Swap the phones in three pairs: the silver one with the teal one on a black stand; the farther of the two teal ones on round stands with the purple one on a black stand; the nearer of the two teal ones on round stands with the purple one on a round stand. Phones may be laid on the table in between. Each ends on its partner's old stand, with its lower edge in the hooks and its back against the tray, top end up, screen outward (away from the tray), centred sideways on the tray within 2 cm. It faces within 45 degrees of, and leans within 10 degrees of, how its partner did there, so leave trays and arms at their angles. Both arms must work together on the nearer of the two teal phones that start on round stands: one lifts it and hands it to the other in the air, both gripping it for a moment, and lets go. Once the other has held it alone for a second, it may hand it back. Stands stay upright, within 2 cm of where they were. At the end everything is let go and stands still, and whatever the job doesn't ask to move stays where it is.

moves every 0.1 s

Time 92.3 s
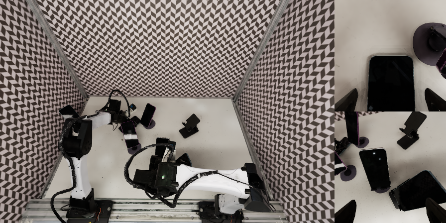C551 R503667316509567573598508481098 L443711401538582543573502431090

L506517509
L504515507
L503514505
L501513503
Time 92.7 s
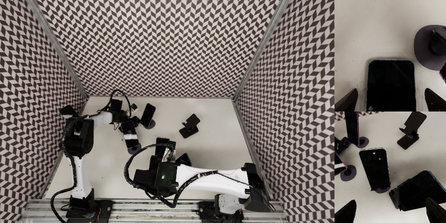C551 R503667316509567573598508481098 L444712402538582543573502431090

L501513503
L501513503
L501513503
L501512502
L500507501
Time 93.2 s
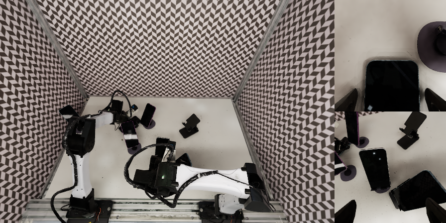C551 R503667316509567573598508481098 L444715403538583541573501431090

hold
hold
hold
hold
hold
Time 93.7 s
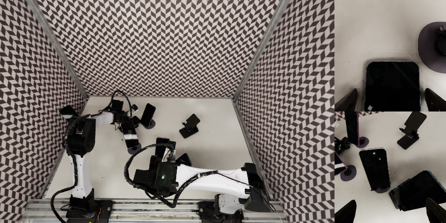C551 R503667316509567573598508481098 L444715403538583541573501431090

L500501500500501500470
L500501500500501500470
L500501500500501500485
L500501499500500500490
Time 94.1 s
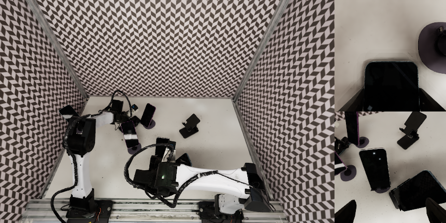C551 R503667316509567573598508481098 L444715403538583542573501431071

L500501499500500500490
L500501499500500500490
L499490503502501499490
L498480507503501499490
L495470509503501499490
L493461510503501499490
L490455510503501498490
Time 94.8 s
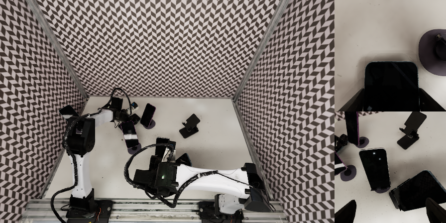C551 R503667316509567573598508481098 L444711406538582542572502431071

L488452508502501498490
L495441507501502496490
L503430506501504495490
L513422503500506493490
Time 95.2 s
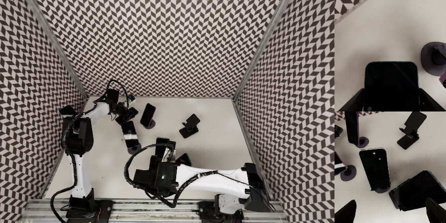C551 R503667316509567573598508481098 L442697411539581543572502431071

L519421498499506492490
L527430491497507492490
L534443486495507491490
L542462482494507492490
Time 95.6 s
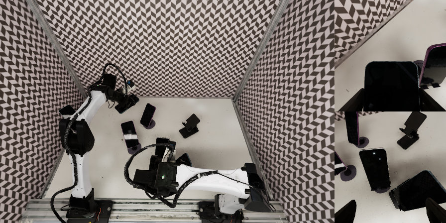C551 R503667316509567573598508481098 L448673414545576546569502428071

L547477480494506492490
L546483480495505492490
L545482484498503492490
L544477488502502491490
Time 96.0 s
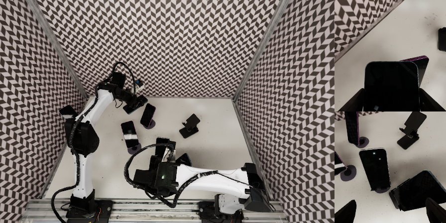C551 R503667316509567573598508481098 L462671409551577539565496424071

L544474491504502491490
L546472492507502491490
L546471491508502491490
L546470491509501491490
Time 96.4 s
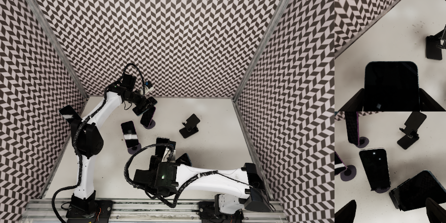C551 R503667316509567573598508481098 L476671406556574537562492422071

L545467491511500491490
L544462493513499491490
L543458494514499491490
L543456496515499490490
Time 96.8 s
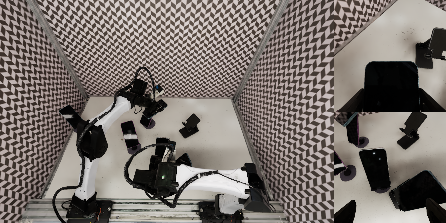C551 R503667316509567573598508481098 L491672402560571538559493420071

L543456496515499490490
L541459495515499490490
L542460495514499489490
L543463496514499489490
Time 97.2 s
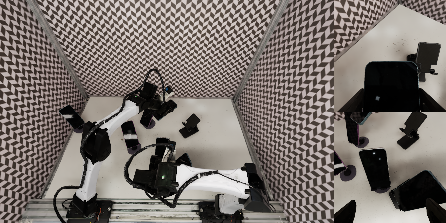C551 R503667316509567573598508481098 L505670398564564541557496418071

L543463497513499489490
L544468498513499489490
L545473499512499489490
L545477502512499488490
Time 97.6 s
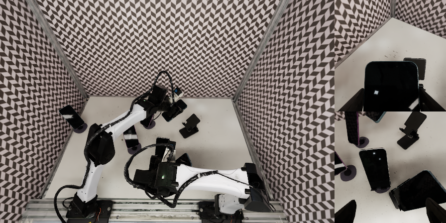C551 R503667316509567573598508481098 L519667394569557544555498416071

L546479503512499488490
L547476504512499487490
L547472504513500486490
L543471505512500486490
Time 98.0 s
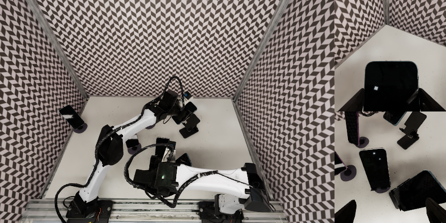C551 R503667316509567573598508481098 L532670393572552545553499415071

L537473504511500487490
L530475505510499488490
L524476506509499489490
L520475506508499490490
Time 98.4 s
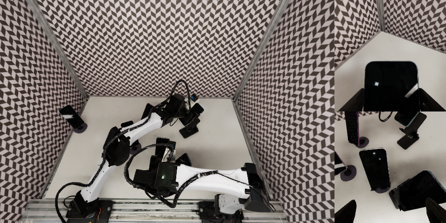C551 R503667316509567573598508481098 L541672392576546545551500414071

L514472506507499491490
L512471505507499491490
L511473504507499491490
L513475504507499491490
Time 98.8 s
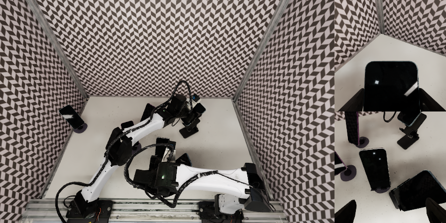C551 R503667316509567573598508481098 L544672393577544546551500414071

L514478503506499492490
L514478503506499492490
L512477503506499492490
L509474503506499492490
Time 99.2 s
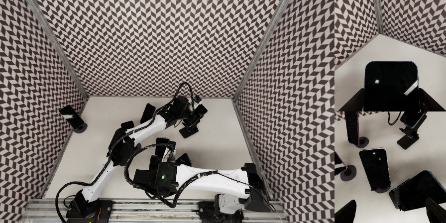C551 R503667316509567573598508481098 L547674392578543546551500414071

L507472504506499492490
L506471504506499492490
L505471504506499492490
L505471504506499493490
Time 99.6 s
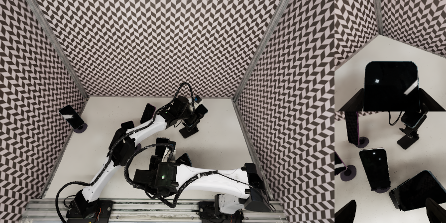C551 R503667316509567573598508481098 L548674392578542546551500414071

L505472503506499493490
L504475503506499494490
L503482502504499495490
L501488500502500497490
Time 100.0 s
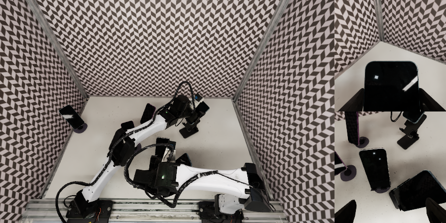C551 R503667316509567573598508481098 L549669393580536548551501414071

L500491500
L499494500
L499495499
L499496500
L499496499
L499496500
L499496500
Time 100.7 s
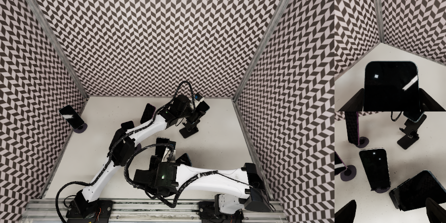C551 R503667316509567573598508481098 L549669393580535548552501414071

L499496500
L498498500
L498499500
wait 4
L499506500
L500512500
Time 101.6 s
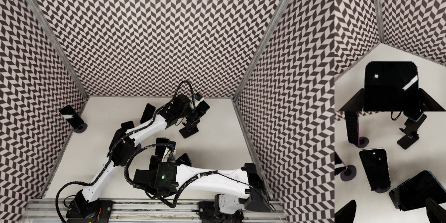C551 R503667316509567573598508481098 L549668393580535548552501414071

L501522500499500501490
L501527501
L501526502
L502520502501500500490
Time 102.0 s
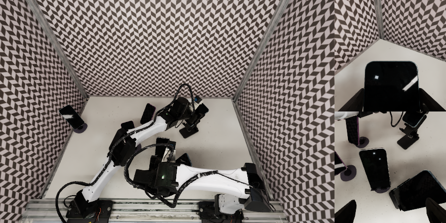C551 R503667316509567573598508481098 L549674393579537548551500414071

L502519502
L502519502
L501522502
L501525501
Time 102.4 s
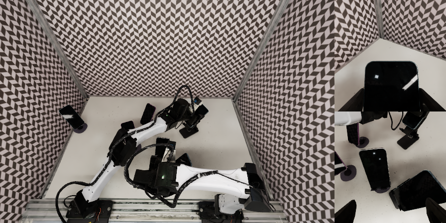C551 R503667316509567573598508481098 L549676393580537548551500414071

L501521501
L500520501
L500520501
L499520501
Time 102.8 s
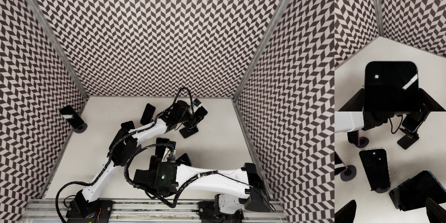C551 R503667316509567573598508481098 L549679393580537548551500414071

L500516501
L500512501
L501510501
L501510501
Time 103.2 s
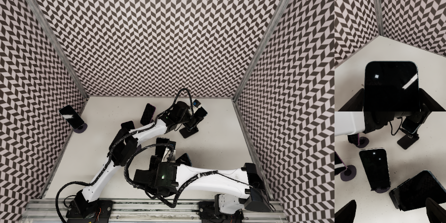C551 R503667316509567573598508481098 L548680393580537548551500414071

L501510501
L501511501
L500510500
L500510500
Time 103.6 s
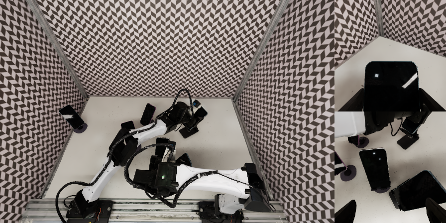C551 R503667316509567573598508481098 L549681393580536548551500414071

L500509500
L501506501
L501506501
L501506500
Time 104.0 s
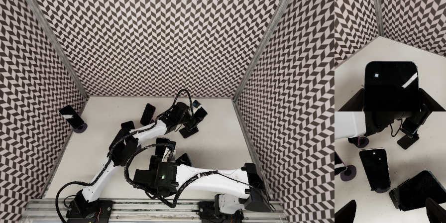C551 R503667316509567573598508481098 L549681393580536548551500414071

L501506500
L500506501
L500506501
L500504500
hold
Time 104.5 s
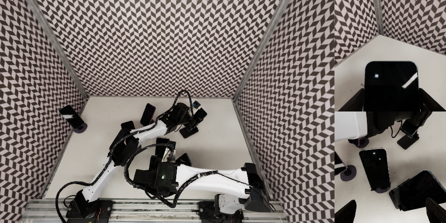C551 R503667316509567573598508481098 L549683393580536548551501414071

hold
hold
L500499500500499500528
L500499500500499500528
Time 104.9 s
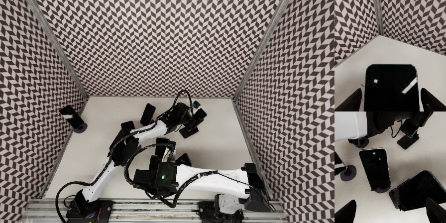C551 R503667316509567573598508481098 L549683393580536548551501414079

L500500500499500500519
L499503500
L499504499
L499504499
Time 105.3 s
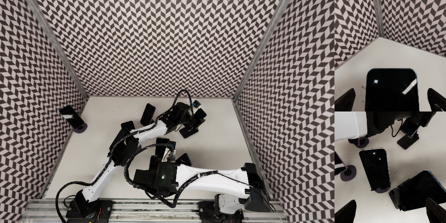C551 R503667316509567573598508481098 L549681393580534549551501414098

R496504505503499500500 L495503496
R491509509506498499500 L492502494
R483518517511496497500 L485499489
R476524523516495496500 L479490486
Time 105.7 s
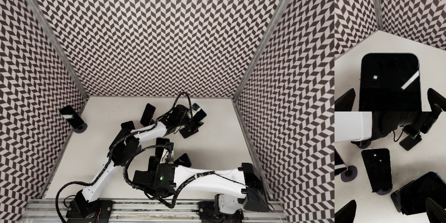C551 R501671317508564576599507484098 L546689391578541547551500414098

R477519521514496497500 L482474489502500498500
R480512519513497499500 L478457489504501495500
R482505517512497501500 L471452487505502494500
R487504515511498500500 L468460484503502496500
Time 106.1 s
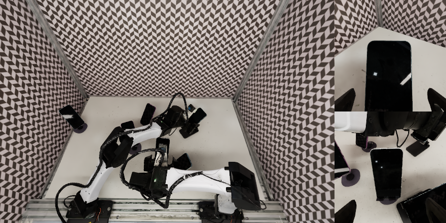C551 R496676322506556583599505489098 L539684386578542547552499414098

R492504512508499499500 L470465486502505498500
R495501509506499499500 L474470487502508499500
R498499506504500500500 L477478486500510501500
R500499505503500499500 L478484485499510502500
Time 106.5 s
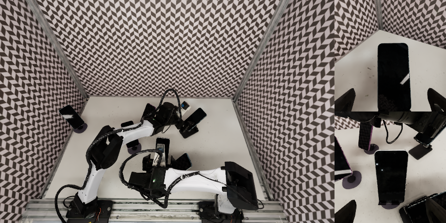C551 R494677323505553585599505490098 L531677385580540544548500412098

R501499504503501499500 L482488485498509503500
R501500504 L487492485498508503500
R501500503 L488493485498507503500
R501501502 L488493486498506502500
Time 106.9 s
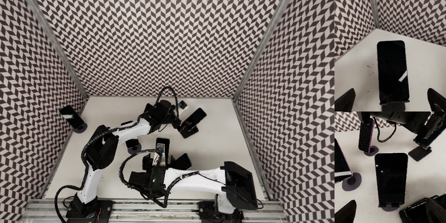C551 R494677324506551586599505490098 L528676383582543539543499410098

L486493486498506502500
L486490488498505502500
L486489488499505502500
L488490488499505501500
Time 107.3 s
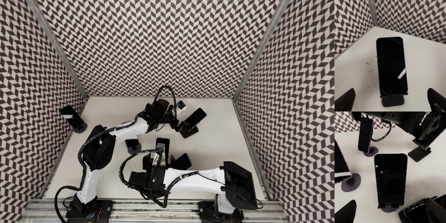C551 R494677324507551586599505490098 L526675382582545536541499409098

L491491489499505501500
L493493490499504500500
L494494491499503500500
L494493492
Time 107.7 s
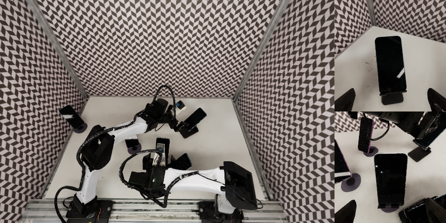C551 R494677324507551586599505490098 L525675382582545535539499408098

L494493492
L495492494
L497494496
L499498498
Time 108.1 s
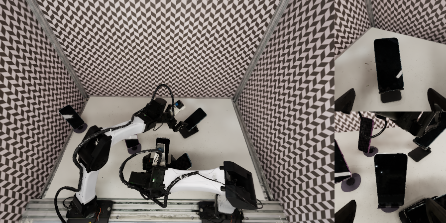C551 R494677324507551586599505490098 L524672380583544533538499407098

L500503499
L500504500
L500504500
L500503500
L500503500
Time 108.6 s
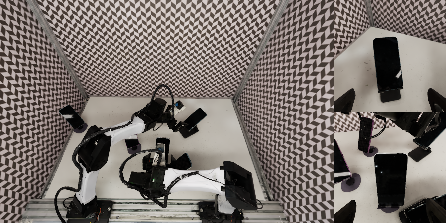C551 R494677324507550586599505490098 L523672380583545533537499407098

L500502501
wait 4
R500504507
R500508514
R501513523
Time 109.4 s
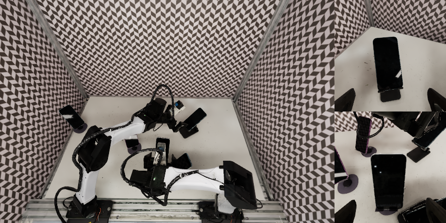C551 R496679327509550586599503488098 L523672380583545533537499407098

R498513526
R494512524500497503500
R490506516500496504500
R488504513499496504500
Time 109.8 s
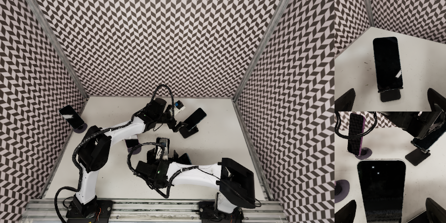C551 R498684334510550586599501488098 L523673380583545533537498407098

R488502512499497504500
R491504512499497504500
R493506510499497503500
R493506508499497503500
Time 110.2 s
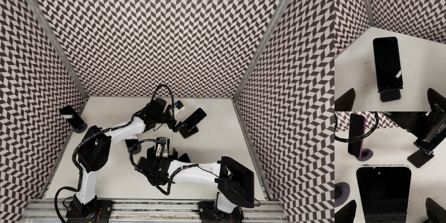C551 R498685337509550586599502488098 L523673380583545533537498407098

R491504508499498503500
R491503508499498503500
R492504508499498503500
R492502506499498504500
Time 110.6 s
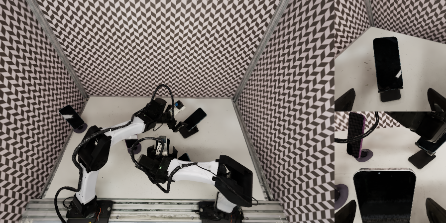C551 R497686340509550586599502488098 L523673380583545533538499407098

R493501504499498504500
R493501502499498503500
R493501501499498503500
R494501500499498503500
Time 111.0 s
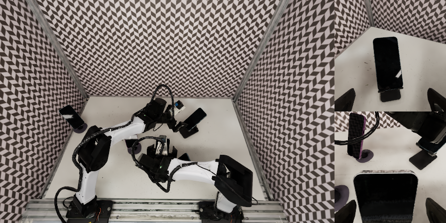C551 R497686340508550586599503489098 L523673380583545533538499407098

R494501500499498503500
R495501500
R496500500
R498499500
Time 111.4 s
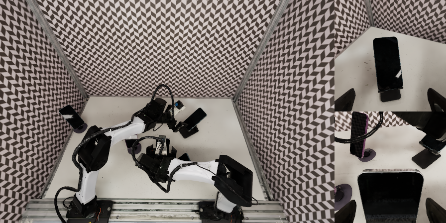C551 R496687340506550586599505490098 L523673380583545533538498407098

hold
hold
hold
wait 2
R501499500500500500462
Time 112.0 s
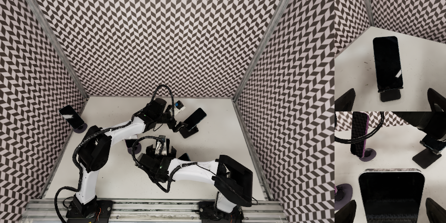C551 R495687340506551586599505490089 L523673380583545533538498407098

R501499500500500500462
R501499500500500500480
R500499500500500500490
R500499500500500500490
R500499500500500500490
R500490502501500501490
R499480503502501502490
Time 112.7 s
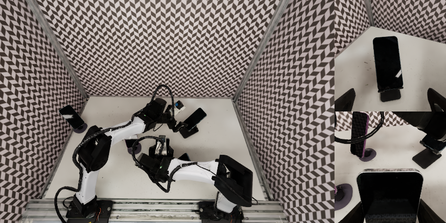C551 R495687340506551586599505490071 L523673380583545533538498407098

R499471500502501502490
R499461497503501502490
R501451494502501504490
R506446492501501505490
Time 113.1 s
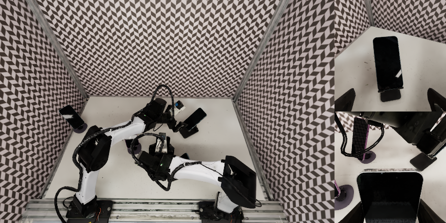C551 R496679340507551585599504490071 L523673380583545533538498407098

R514446492499501505490
R520448493496501505490
R523453495495501505490
R526456498494500505490
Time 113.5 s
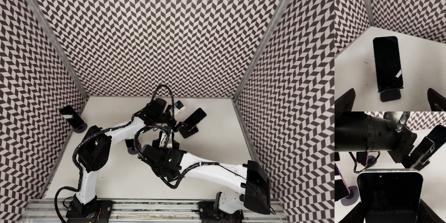C551 R500667338504554584599507491071 L523673380583545533538498407098

R529458500493499505490
R530459501493498504490
R532463502493496504490
R534468503494493503490
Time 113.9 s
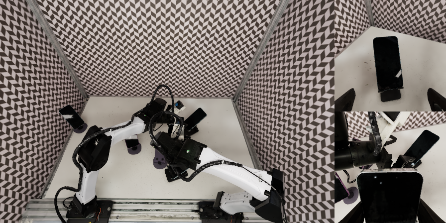C551 R512655339502561579599512489071 L523673380583545533538498407098

R533474503494492503490
R532480505495489502490 L499499495
R531487507496486502490 L497499490
R531492508497484502490 L496499486500500501500
